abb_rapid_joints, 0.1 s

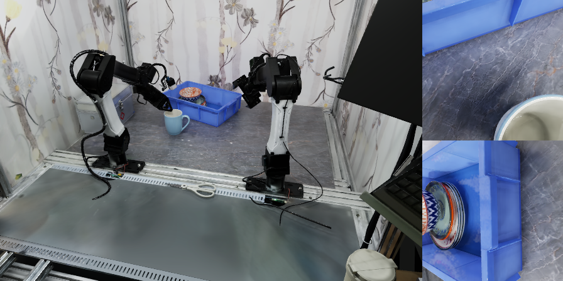R joints 18 93 67 -15 -15 57, 418 -116 166, 59 47 -65, -26 -65 -71, 94. L joints -4 77 47 -24 24 26, 329 210 115, 48 -44 -75, -65 -76 3, 36. Camera -883 -285 732, 83 20 -52, 23 -97 0
T_ROB_R: MoveAbsJ [18.3,92.9,66.6,-15.0,-14.9,56.8], vmax, fine, tool0;
T_ROB_R: g_MoveTo 94.3;
T_ROB_L: MoveAbsJ [-4.4,76.9,47.1,-24.5,24.1,26.1], vmax, fine, tool0;
T_ROB_L: g_MoveTo 36.1;

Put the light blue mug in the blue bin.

T_ROB_R: g_MoveTo 94.5;
T_ROB_L: MoveAbsJ [-6.8,81.9,44.8,-18.2,21.8,23.5], vmax, fine, tool0;
T_ROB_L: g_MoveTo 0.0;
